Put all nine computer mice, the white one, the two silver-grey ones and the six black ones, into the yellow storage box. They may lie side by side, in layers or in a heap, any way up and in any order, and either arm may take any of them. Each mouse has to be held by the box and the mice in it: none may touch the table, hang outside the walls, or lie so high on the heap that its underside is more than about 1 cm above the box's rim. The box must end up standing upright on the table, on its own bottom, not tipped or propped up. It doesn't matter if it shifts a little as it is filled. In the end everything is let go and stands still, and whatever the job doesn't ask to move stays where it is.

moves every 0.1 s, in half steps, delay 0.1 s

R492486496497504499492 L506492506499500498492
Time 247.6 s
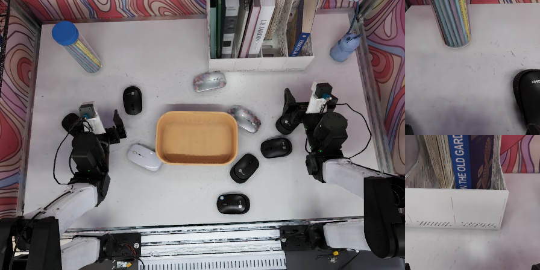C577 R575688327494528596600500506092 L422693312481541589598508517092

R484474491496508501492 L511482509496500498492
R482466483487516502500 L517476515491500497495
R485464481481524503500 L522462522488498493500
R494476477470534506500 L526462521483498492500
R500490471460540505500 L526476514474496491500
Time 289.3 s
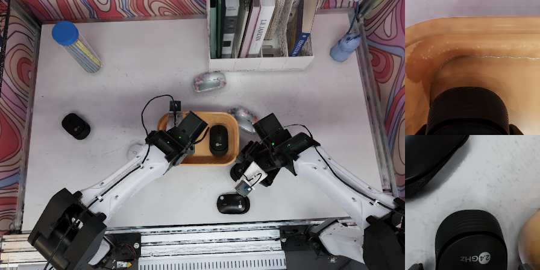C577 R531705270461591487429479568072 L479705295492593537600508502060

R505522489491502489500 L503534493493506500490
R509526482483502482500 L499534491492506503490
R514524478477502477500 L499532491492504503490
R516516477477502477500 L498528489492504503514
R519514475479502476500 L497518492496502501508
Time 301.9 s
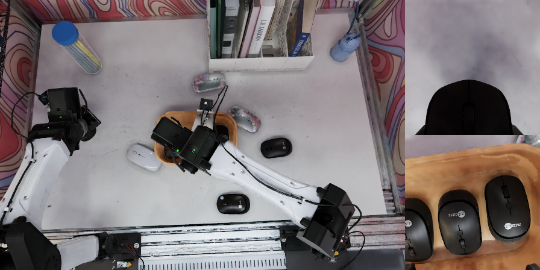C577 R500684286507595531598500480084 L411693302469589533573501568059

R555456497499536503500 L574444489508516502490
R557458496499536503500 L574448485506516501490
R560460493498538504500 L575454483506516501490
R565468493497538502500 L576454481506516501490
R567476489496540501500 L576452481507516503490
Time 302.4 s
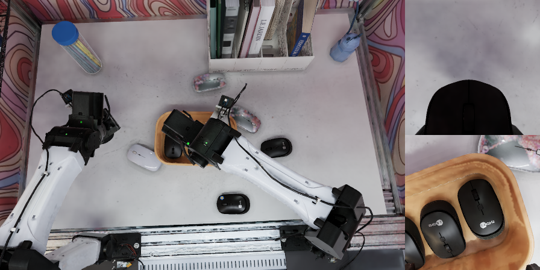C577 R509679288511595529592501460084 L427689300476589538584500555059

R568480486494540502500 L578450480507516503490
R550482486496528501500 L550454486507508503490
R552482487497528502500 L550452488508506502490
R553482486497530502500 L557448491511508502490
R562484488495536503500 L573444487513512501490
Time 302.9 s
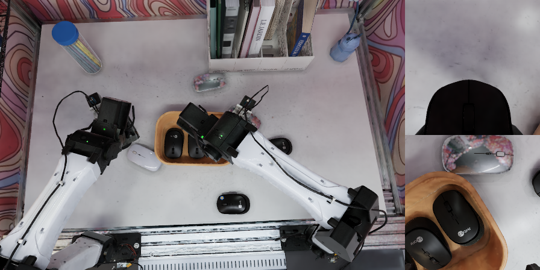C577 R518679287516596524582501443084 L441687295480590538590501544059

R550482488497528502500 L556448494513508501490
R550484488497528502500 L553450493513508501490
R553486486497530502500 L557450491513508501490
R562488485494536502500 L573450487511512502490
R567488489495540503500 L585452487510516501490
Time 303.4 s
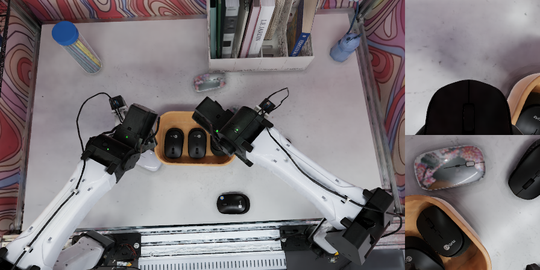C577 R527679287518596519570501429084 L457684292486590541595500531059

R566490487495540503500 L582456489510514501490
R562492485495538503500 L572466488508512502490
R562494485495540503500 L573470487507514503490
R562494485495540503500 L576468488507514503490
R555494485495536503500 L568468493508512502490
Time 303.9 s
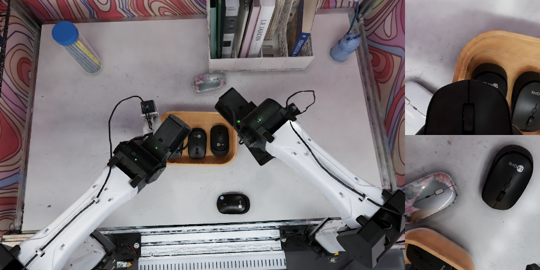C577 R538680288520597512551500414084 L474681288493590543599500516059

R555496485498538504500 L569468492508512502490
R555500485496540505500 L569472492508512502490
R545498484498532504500 L555472497507510500490
R539498491499532506500 L552474499507510500490
R535500491501528504500 L545476499507508500490
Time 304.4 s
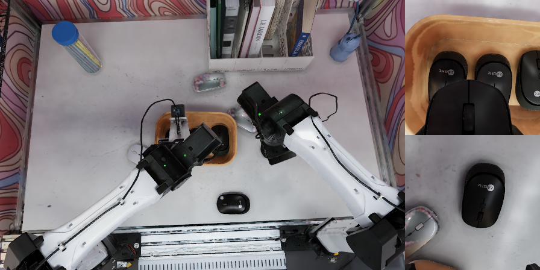C577 R547682287520598505531499405084 L487681285498590544600500504059

R531500492501526504500 L543476500507508500490
R531504492501524504500 L540482499507508500490
R523504492501520504500 L534484504507506500490
R519504492501518504500 L529482507509504499490
R513504494502512503500 L523484513509502499490
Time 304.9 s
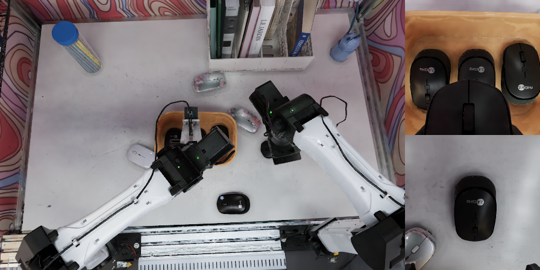C577 R553685286519598502518498402084 L493682284499590543600501499059

R508504494501508502500 L517484515509502496490
R506506494 L512486518509500496490
R506500494 L511484517509500496490
R507504496 L510490515509502499490
R508506497501502502500 L508496516507502500490
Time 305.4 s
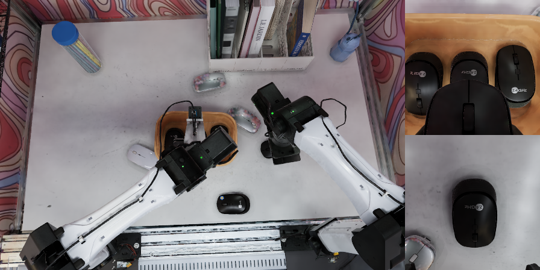C577 R553688286519598502516499401084 L495683285501590544600499498059

R505504497 L507498514507500500490
R505500497 L503494512507500500490
R502492496 L499492510
R506492494 L497490507
R504492492 L497490507
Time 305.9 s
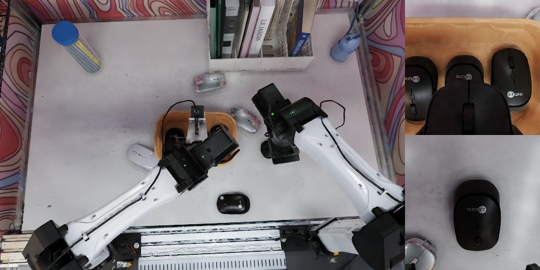C577 R553689287518598503515500401084 L497684286502589545600499497059

R506492491 L497488507
R506492491 L497488507
R506492491 L497488507
R504496492 L499490506
R503498493 L499490503
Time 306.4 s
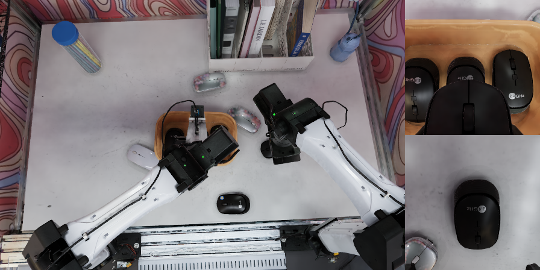C577 R553688287518598504515501401084 L496684287501589546600500498059

R502500496 L501492502
L501492502
L503492501
L503492501
L503492501
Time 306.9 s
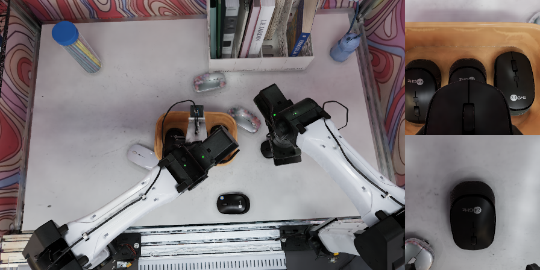C577 R554688286518598502515500401084 L496683287501588547600500498059

L503492501
L503492501
L503494501
L503494501
L502494499
L502496499
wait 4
R506518498 L497514507498500501490
R513534494499500498500 L494526513497500502490
R520562494497496499500 L495546525
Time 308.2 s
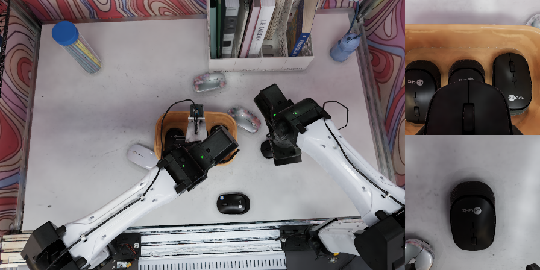C577 R555690285519598501514499401084 L496682288502588548600499498059

R522578497500494500500 L493568533
R513560506503494501500 L495570525493502504490
R504560514507492503500 L496588519490504507490
R499564520508492504500 L501590519492506506490
R501568516507492503500 L502592518492506503490
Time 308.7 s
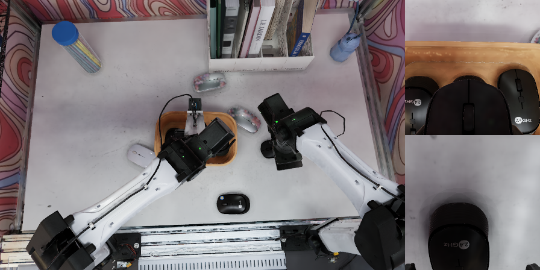C577 R559701284519598500516497401084 L495688294501587550600499499059

R501560516506494501500 L501590516492504503490
R494540521507494503500 L503576508494504502490
R495528518507496503500 L505564504493504500490
R496520512506496501500 L502552499493504500490
R499520506 L499548496491504501490
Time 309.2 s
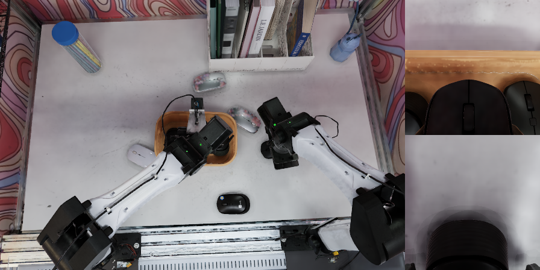C577 R559708286518598503517500401084 L497696297503586550600498498059

R499516503 L494546492492502503490
R500514500 L493546490491502504490
R502512499 L492546488489502505490
R501512497 L492544488489502505490
R501512497499498498460 L492540488491502504514
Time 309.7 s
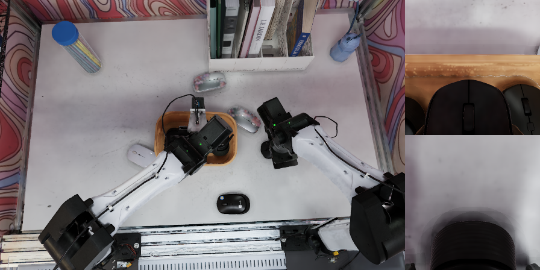C577 R558709286517598504517501402084 L497698298503587550600498497059

R502510499499498498460 L494526492493502504508
R500506500500498500460 L499508498498500501507
R500504500500498500460
R500504500500498500460
R500504500500498500460
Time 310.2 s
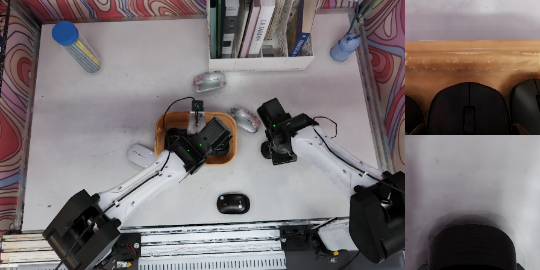C577 R558710286517598504518500402059 L496701297502588547600499497067

R500504500
R500504500 L502474496502498499500
R500504500 L503446493505498497500
R499484503503500501490 L500418486507496496500
R497462507506500501490 L499392481508496494500
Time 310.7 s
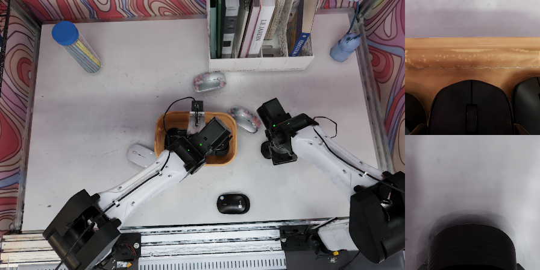C577 R558710286517598504519500402059 L495700296501589546600501497067

R496436505 L491388475506506494500
R498410504506500501490 L480400470501516497500
R491396504507496503490 L467424469497528502517
R486398497504492502490 L468440471496540505517
R481416486499484498490 L463452477496548505510
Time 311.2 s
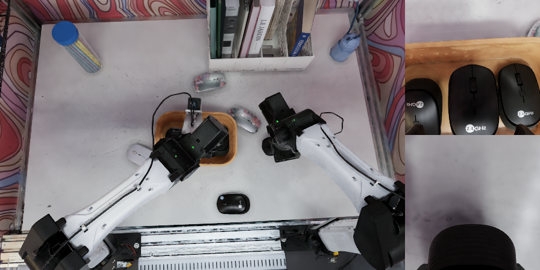C577 R557699288516598507520504402059 L493684293508588547599498487083

R478426481495478496490 L460462476496554505500
R473434482495472496490 L457474476496558505500
R470436487496470498490 L460478476496562505500
R465442487498466497490 L462480475498564504500
R461446488498462497490 L462480475498564504500
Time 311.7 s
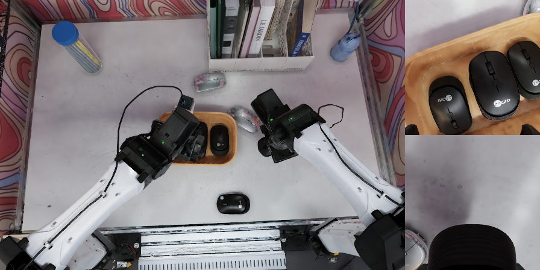C577 R551690286516598507536500407059 L484680291518590540591500459083

R458450487498460497490 L460482472498566504500
R456452488498458497490 L458484473498566504500
R455456489497456495490 L457488471497566502500
R452458489497454495490 L457492468497568502500
R452460489497452495490 L459494467498568501500
